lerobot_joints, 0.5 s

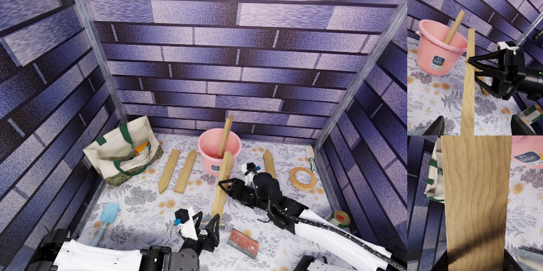R joints 42 65 45 -5 -9 62, 264 -36 225, 57 71 -41, 8 -55 -83, 48. L joints -93 57 32 10 -64 -45, 140 31 249, 88 -46 -11, -35 -78 52, 67. Camera -115 51 885, 70 -1 -71, -1 -100 1
{"right_j1.pos": 41.6, "right_j2.pos": 64.9, "right_j3.pos": 44.6, "right_j4.pos": -4.6, "right_j5.pos": -9.4, "right_j6.pos": 62.0, "right_grip.pos": 51, "left_j1.pos": -93.0, "left_j2.pos": 56.8, "left_j3.pos": 31.9, "left_j4.pos": 10.1, "left_j5.pos": -64.1, "left_j6.pos": -45.0, "left_grip.pos": 71}

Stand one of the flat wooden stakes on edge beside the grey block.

{"right_j1.pos": 41.7, "right_j2.pos": 64.9, "right_j3.pos": 45.0, "right_j4.pos": -5.1, "right_j5.pos": -9.4, "right_j6.pos": 62.0, "right_grip.pos": 31, "left_j1.pos": -94.2, "left_j2.pos": 56.7, "left_j3.pos": 30.4, "left_j4.pos": 7.3, "left_j5.pos": -65.1, "left_j6.pos": -46.0, "left_grip.pos": 70}
